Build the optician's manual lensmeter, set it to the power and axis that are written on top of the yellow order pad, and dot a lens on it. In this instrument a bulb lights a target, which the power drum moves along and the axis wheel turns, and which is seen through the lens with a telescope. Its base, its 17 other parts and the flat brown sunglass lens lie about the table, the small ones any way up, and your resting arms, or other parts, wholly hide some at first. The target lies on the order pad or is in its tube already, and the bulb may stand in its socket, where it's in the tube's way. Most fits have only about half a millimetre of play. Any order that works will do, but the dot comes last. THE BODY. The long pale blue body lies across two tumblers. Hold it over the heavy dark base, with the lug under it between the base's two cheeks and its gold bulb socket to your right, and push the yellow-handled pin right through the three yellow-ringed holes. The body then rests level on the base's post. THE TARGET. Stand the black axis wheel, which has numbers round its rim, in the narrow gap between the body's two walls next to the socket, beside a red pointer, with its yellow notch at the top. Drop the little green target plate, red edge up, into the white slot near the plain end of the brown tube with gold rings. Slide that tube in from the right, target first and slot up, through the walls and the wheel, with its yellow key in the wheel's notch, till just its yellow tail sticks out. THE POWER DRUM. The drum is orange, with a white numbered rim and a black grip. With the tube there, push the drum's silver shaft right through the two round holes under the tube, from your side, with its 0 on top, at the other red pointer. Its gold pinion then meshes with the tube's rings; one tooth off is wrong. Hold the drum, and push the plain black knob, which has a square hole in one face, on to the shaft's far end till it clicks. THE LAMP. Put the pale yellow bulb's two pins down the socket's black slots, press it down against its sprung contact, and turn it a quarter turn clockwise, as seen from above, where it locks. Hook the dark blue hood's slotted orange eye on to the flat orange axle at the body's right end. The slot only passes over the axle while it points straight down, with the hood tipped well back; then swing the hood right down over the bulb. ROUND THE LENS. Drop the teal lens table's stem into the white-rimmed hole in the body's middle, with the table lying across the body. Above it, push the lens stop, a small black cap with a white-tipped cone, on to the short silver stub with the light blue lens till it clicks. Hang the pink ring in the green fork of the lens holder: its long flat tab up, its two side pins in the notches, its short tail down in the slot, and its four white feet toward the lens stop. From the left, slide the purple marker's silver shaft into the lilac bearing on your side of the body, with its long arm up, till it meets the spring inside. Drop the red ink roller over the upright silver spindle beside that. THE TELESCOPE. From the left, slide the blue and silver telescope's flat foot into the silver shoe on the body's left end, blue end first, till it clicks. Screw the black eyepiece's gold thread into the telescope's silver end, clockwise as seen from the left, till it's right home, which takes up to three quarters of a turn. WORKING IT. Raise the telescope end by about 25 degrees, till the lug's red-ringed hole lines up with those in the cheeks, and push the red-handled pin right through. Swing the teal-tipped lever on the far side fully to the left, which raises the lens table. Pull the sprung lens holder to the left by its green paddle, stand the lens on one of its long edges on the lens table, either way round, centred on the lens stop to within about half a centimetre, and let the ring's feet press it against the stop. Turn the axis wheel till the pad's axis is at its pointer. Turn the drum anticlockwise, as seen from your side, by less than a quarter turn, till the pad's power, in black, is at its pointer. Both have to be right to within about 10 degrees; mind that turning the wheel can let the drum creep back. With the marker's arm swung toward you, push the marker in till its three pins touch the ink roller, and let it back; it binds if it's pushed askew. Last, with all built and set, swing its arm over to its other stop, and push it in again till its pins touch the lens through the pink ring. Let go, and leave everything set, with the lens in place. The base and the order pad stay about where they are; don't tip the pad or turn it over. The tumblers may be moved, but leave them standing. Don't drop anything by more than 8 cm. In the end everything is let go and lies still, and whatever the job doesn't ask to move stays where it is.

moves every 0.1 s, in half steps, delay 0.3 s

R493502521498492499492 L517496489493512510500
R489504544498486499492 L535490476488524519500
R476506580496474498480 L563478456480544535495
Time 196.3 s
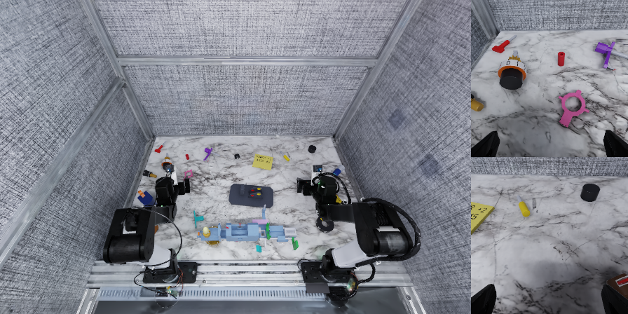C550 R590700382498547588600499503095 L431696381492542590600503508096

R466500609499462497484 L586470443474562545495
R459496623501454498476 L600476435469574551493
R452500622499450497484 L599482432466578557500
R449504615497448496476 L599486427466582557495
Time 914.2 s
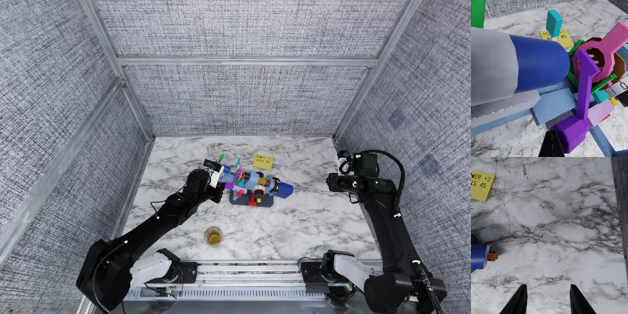C550 R598665357501580560600500498038 L489677360550557565584487447000

L455456499
L450440492507502504514
L444428482509500505506
L442420465509500505523
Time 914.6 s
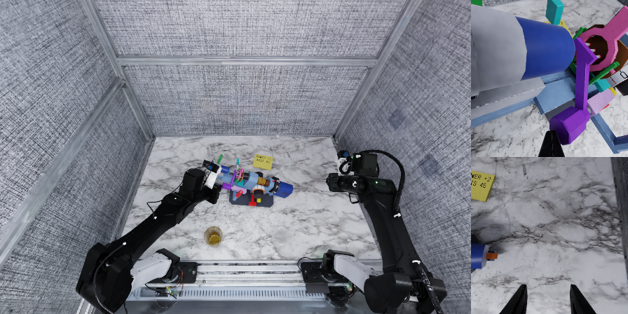C550 R598665357501580560600500498038 L486679359552561560582484445000

L440420455507500504517
L439426448504498505537
L441434444502498505525
L456454459501498507514
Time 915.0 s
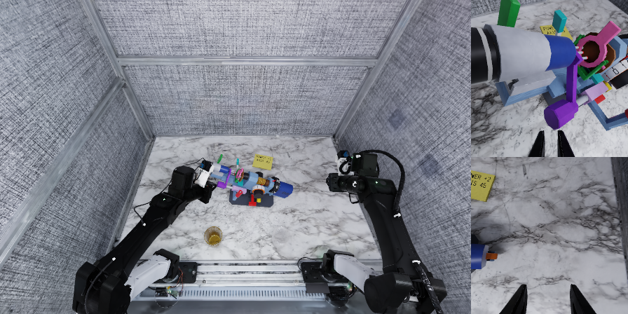C550 R598665357501580560600500498038 L480671356553559560581484444019

L471472474501498507500
L481486485501498507500
L480486494502496505500
L483480498504496505500
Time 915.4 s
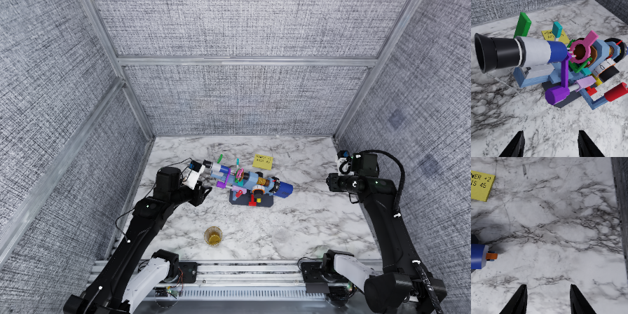C550 R598665357501580560600500498038 L474663349554559561581485443049

L482478500507496504500
L486478502507496504500
L487482502506496501500
L492490503
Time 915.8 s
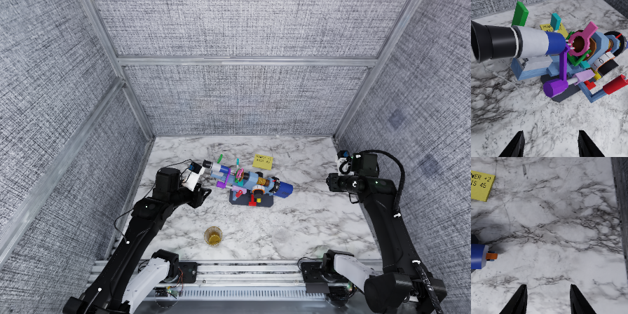C550 R598665357501580560600500498038 L473664348553561559581485443049

L495498502
hold
hold
hold
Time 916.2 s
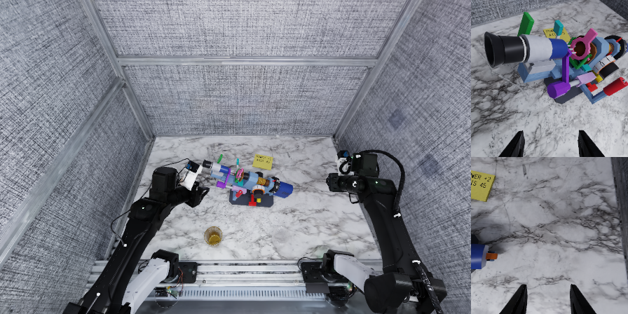C550 R598665357501580560600500498038 L472661348552559561582487444049

hold
hold
hold
hold
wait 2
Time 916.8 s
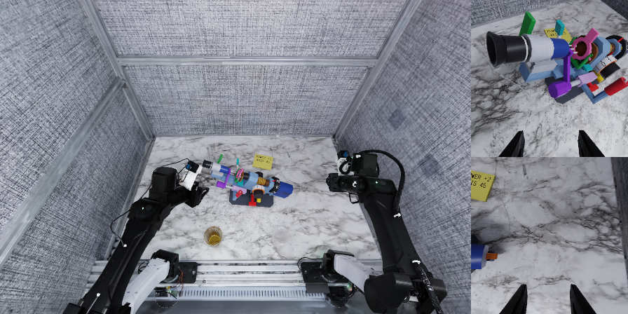C550 R598665357501580560600500498038 L471661348551559562582487444049

hold
hold
hold
hold
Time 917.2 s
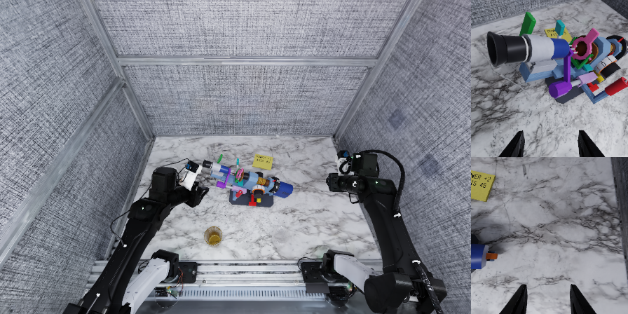C550 R598665357501580560600500498038 L471661348551559562582487444049

done
